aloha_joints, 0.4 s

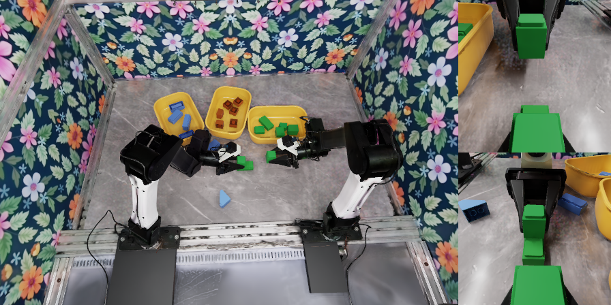R joints 4 104 42 -17 -71 -79, 263 -131 68, -1 94 -33, 100 1 0, 31. L joints -31 115 38 43 54 29, 260 -14 41, -2 -94 -34, -100 2 0, 31. Camera -156 36 896, 48 -1 -88, -4 -100 -1
[-0.537, 2.012, 0.670, 0.752, 0.942, 0.509, 0.34, 0.074, 1.812, 0.733, -0.299, -1.238, -1.379, 0.34]

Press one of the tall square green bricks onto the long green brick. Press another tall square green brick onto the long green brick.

[-0.536, 2.032, 0.662, 0.784, 0.936, 0.505, 0.00, 0.074, 1.812, 0.733, -0.299, -1.238, -1.379, 0.00]
